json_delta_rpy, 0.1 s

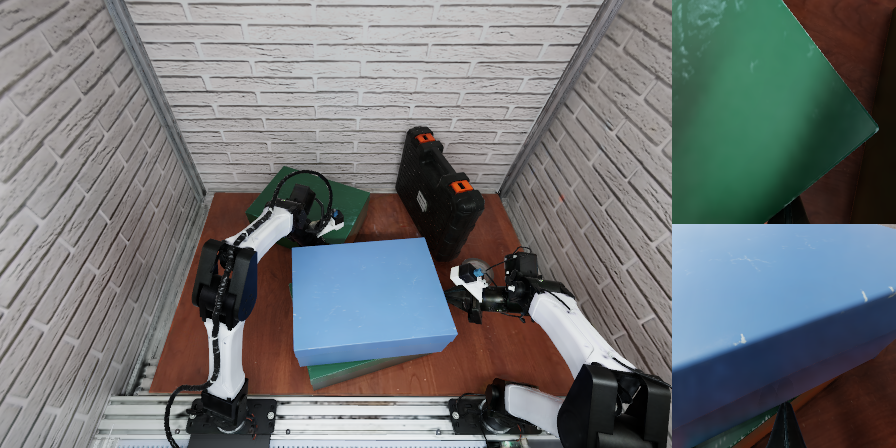R 233 -194 170, 27 85 -44, 95 -31 -1, 0. L 424 113 97, 19 -38 -91, -88 -48 2, 0. Camera -121 73 883, 63 -1 -78, 0 -100 1

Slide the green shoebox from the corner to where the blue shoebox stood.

{"left": {"position": {"x": -4.8, "y": 1.3, "z": 1.2}, "rotation": {"roll": -0.1, "pitch": -0.2, "yaw": 0.0}}}
